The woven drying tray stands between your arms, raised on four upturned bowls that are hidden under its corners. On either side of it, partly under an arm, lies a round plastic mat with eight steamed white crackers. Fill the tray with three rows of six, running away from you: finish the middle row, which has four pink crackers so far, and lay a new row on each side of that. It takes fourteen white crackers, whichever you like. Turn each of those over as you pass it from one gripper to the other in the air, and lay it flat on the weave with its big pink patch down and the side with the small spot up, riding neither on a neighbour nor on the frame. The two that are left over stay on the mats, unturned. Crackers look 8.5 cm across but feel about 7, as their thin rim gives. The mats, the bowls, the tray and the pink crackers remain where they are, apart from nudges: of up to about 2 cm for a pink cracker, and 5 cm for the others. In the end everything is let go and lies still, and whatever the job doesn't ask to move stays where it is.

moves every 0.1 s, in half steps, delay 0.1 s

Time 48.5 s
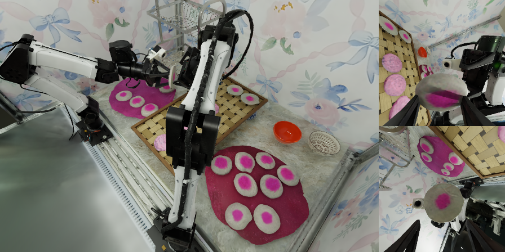C552 R490594384434559548472540413077 L484602389598504478495408460064

R502504501
R502504501
R502502501
hold
hold
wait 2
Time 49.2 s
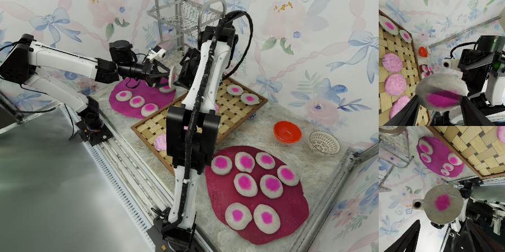C552 R490594384434559547472539412077 L484603389597505478496408460064

hold
R490510510498500496516
R480520520493500493516
R467536528490496493508
R460542533487494493500
R468536524491494496500
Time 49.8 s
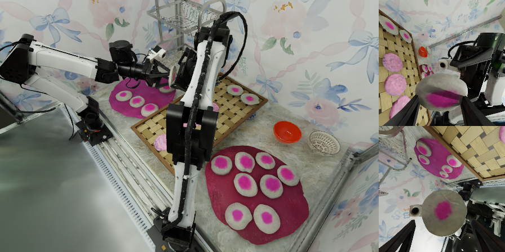C552 R486600388435562543475536410092 L484603389597505478496408460064

R478526516492496497500
R488510506
R490500503
R491496499
R491494499
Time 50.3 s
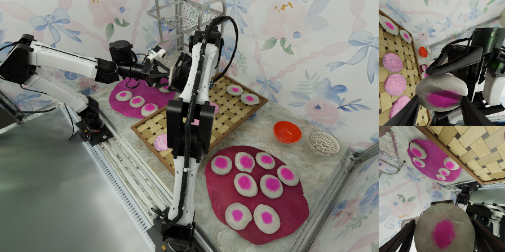C552 R484604390435565540476532408092 L484603389597505478496408460064

R493494500
R496494499
R496494499
R494494498
R496494499
R496494499
R498494499
R501494498
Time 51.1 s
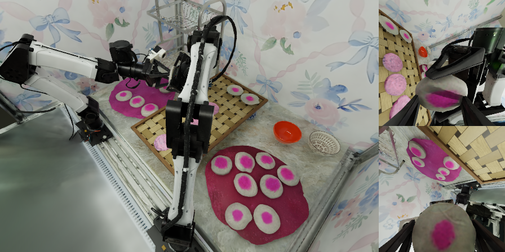C552 R483604390435565539477533408092 L484603389597505478496408460064

R501496498
R501496498
hold
hold
R501498498500500500462
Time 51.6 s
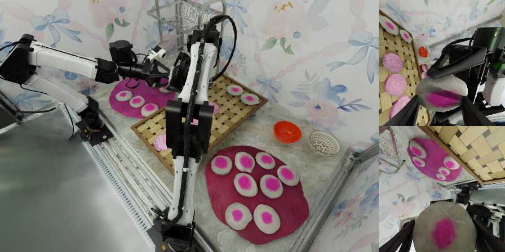C552 R483604390435565540477533408092 L484603389597505478496408460064

R501498498500500500462
R500498500500500500480
R500498500500498500487
R500498500499498502488
R500500500499500502488
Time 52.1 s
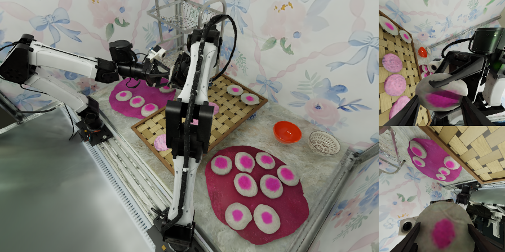C552 R483603390435565540477533409067 L484602389598504478495409460064

R498504499 L498506499
R498506499 L498508499
R498506499 L498506499
R498506499 L498506499
R498504499 L498506499
hold
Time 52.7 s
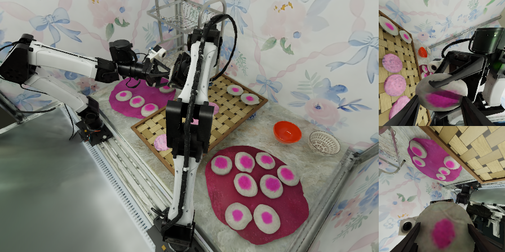C552 R483604390435565540477533408067 L484602389598505478496408460064

hold
hold
hold
hold
hold
R507496497503500500490 L493498503502498497528
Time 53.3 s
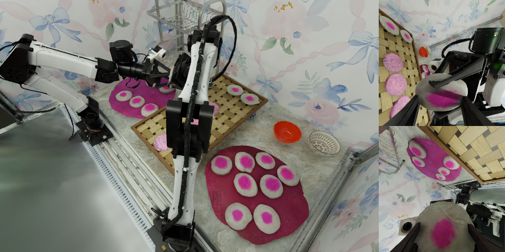C552 R483604390435565539477532408067 L484603389598505479496408460064

R512492497505502496490 L489498505504498498528
R558482497521506474490 L462524539519480508519
R600464501540508450490 L439548575534464517500
R628464500550506430490 L429574599546456535500
R634468502552502417490 L436594604550454550500
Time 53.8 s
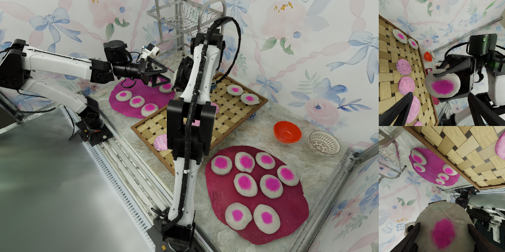C552 R492606389445570545479540411067 L476605397599508493504415448091

R620486504547496411490 L441606596548462564500
R613504510539492407490 L436604589548468571500
R613514514531490404490 L429590579548476574500
R616510519528490402490 L422574567547484575500
R621504520524490401490 L416568553545494579500
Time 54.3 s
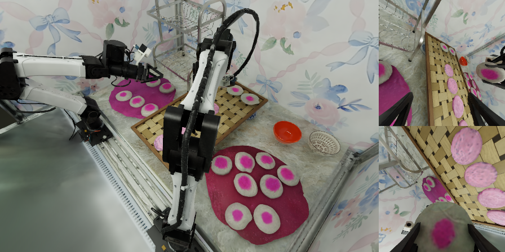C552 R509612386478581554507556418067 L465621415588542522544443430091

R622500518521490399490 L409570545538498584500
R624498520513488399490 L402574533532506587500
R623500517509490398490 L397576524522510590500
R622502518502490401490 L390576513514516591500
R620506517495490400490 L389572504508518589500
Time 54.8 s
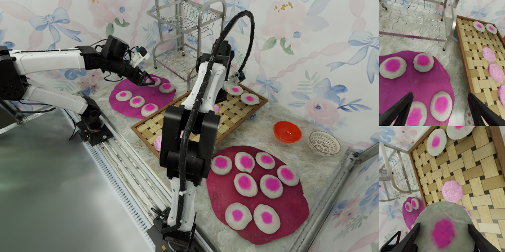C552 R525623386514584552542543420067 L450633423561572533560485422091

R618512521489492406490 L393570495498522585500
R615526521482492411490 L397570490491522582500
R596554520477496432490 L417558492486514564500
R578578514474500450490 L437546495485506546500
R566550518484504467490 L454536492485500531500
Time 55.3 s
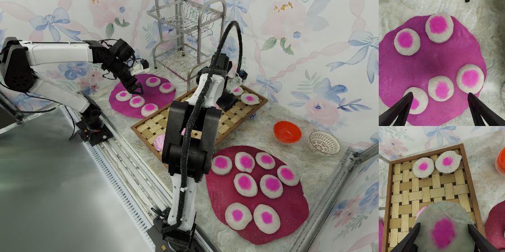C552 R540635387544579543560510420067 L435646424528592526553508415091

R561512521496506475490 L464532489485498524500
R550480523505506479490 L472520487488498516500
R544464521510506483490 L477512488491498513500
R536464521510506483490 L479508488490498510500
R530470519509504484490 L480508486490498510500
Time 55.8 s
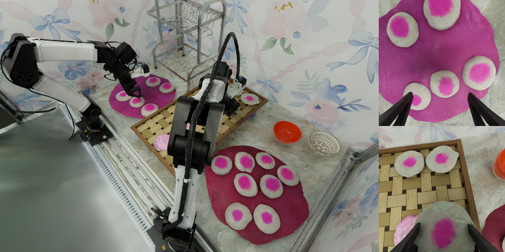C552 R543640387547579539560503420067 L433649424523595523552508415091

R529472518508504486490 L480506486491496509500
R529472518508504486490 L483506486491496509500
R526476516508504489490 L484504488493498507500
R519488508503504492490 L490502493495498507500
R510498503 L495498497
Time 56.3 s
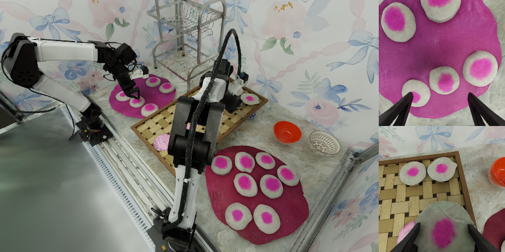C552 R546636390552575541559503419067 L431650422519596520552507415091

hold
L502494504
L504494505
L505496503
L503498502
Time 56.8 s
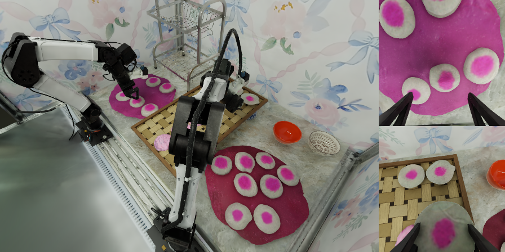C552 R547636390553574540559502419067 L430650422517597519552508415091

hold
hold
hold
hold
hold
hold
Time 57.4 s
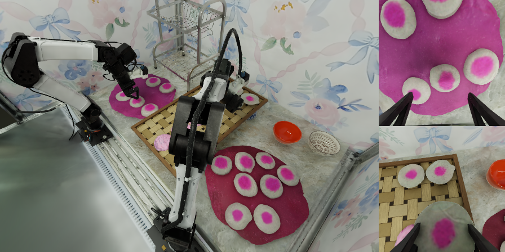C552 R547636390553575540559502419067 L430650423517597520553508415091

hold
R515506510502502501490 L504514498497500505500
R529512521503504500490 L505530496493502510500
R543528529502506501490 L505546496487502515500
R549544528499508502490 L505552496484502518500
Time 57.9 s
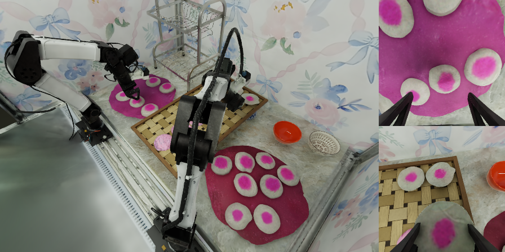C552 R551637392554574539557502418067 L431654422513598516552507415091

R540558523496506502490 L502554497483502520500
R529564521495504504490 L502552497483502520500
R515554513495502504490 L503540500487500515500
R509540511 L503530500489500512500
R504522508499500502490 L503516500493500507500
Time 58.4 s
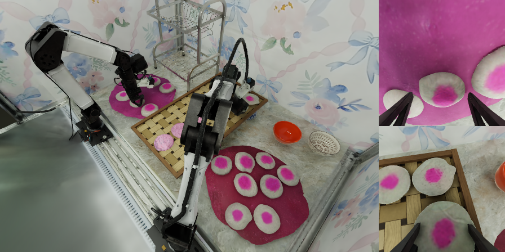C552 R556650395554578533554498416067 L431664422501600505551504414091

R501510508 L501510498497502505500
R503506507 L500504497
R502506504 L498502496
R500506503 L497504493
R502506504 L497504493
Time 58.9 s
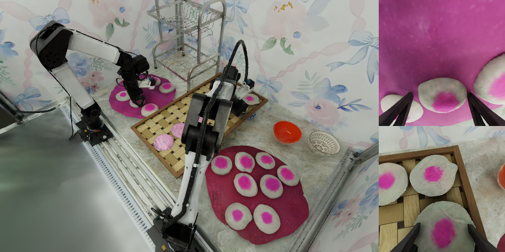C552 R556650395554578533554498416067 L431665423500600505551504414091

R502506504 L497504493
R500506503 L496502495
R500504503 L496502495
L496502495
L496502495
L496502495
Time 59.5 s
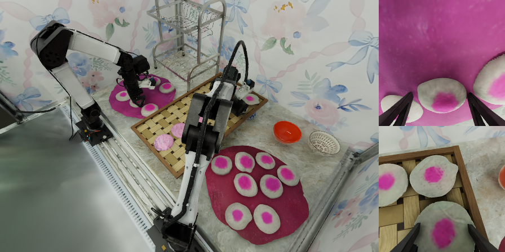C552 R557650396554577534554499416067 L431665423500600505551504414091

R498504499 L496502495
R498504499 L496502495
R498504499 L496502495
R498504499 L496502495
R498504499 L496502495
L496502495
L495502497
L495502497
R498502499500500500514 L495502497497500500462
R498502499500500500513 L495502497497500500462
R500502497500500500509 L497504498499500502478
L498504496497500500488
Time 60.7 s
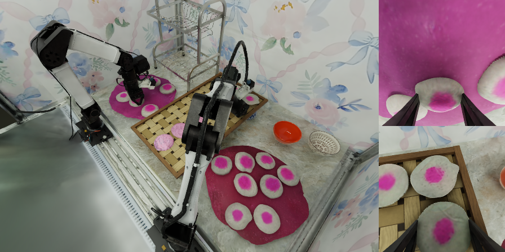C552 R557651396554577534554499416078 L431665423499600505551505414065

R498502496 L498504496497500500489
L498504496497500500489
R490472497505500503500 L504476498507500490490
R481444496513500507500 L510448503517500480490
R454408489523500523500 L537410510530496458490
R430372482535502540500 L571376524543492437490
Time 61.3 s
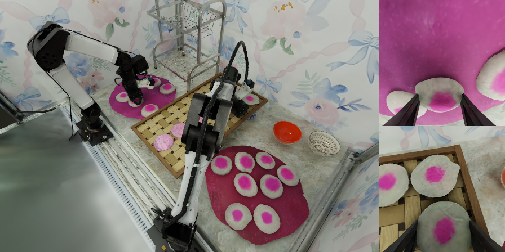C552 R555650395551579535554502416078 L431661422504600509551506414065

R415350478543506553500 L596370527539486425490
R406350477545508561500 L605378526531482419490
R398376474537508568500 L616382524520478416490
R395402472528508574500 L625378521515478410490
R393412470521508577500 L633370514506480406490
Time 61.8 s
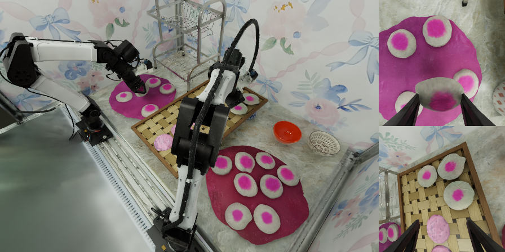C552 R540628392525581552544539419078 L445642423541588526559496419065

R396404470521508577500 L635362511501482402490
R396394470519510577500 L635358501492486401490
R397388468516510578500 L632354491486490399490
R396388470510510579500 L623352480478496400490
R396396467507508579500 L614348471474502403490
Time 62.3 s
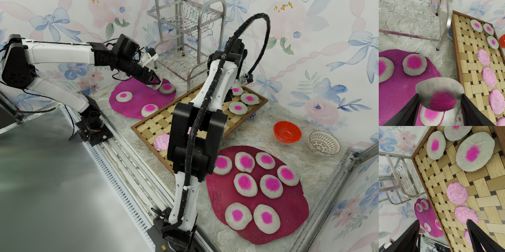C552 R523616389492581558516558420078 L465629420573564523557461427065

R395404464500506579500 L603348458469508406490
R394408463496506581500 L594350447465512408490
R397406466490504579500 L578356433461520413490
R396412467487502580500 L566356424459524417490
R399424472484500574500 L548362416459530424490
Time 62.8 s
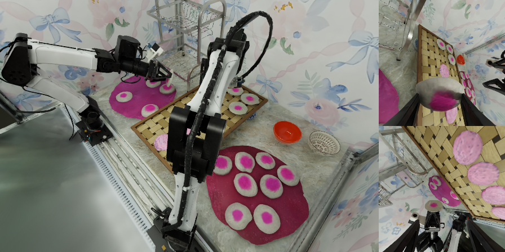C552 R508602385460571558485557419078 L480617409594535505531425442065

R403448477476496571500 L535368407458534428490
R413464487478494558500 L517388414466532441490
R426468494484492543500 L506406423475528453490
R436476493489490529500 L500418441488522462490
R442478495494488518500 L498426452497516466490
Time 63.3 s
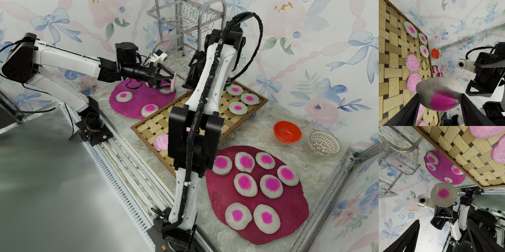C552 R496597384440562551471543414078 L485612393597515483508408461065

R457482494496490512500 L497428470502510470490
R469486492497494510500 L497430483504506471490
R480486493499496509500 L496428495507502470490
R483486493500496507500 L496428495508502471490
R483486493500496507500 L496430495508502471490
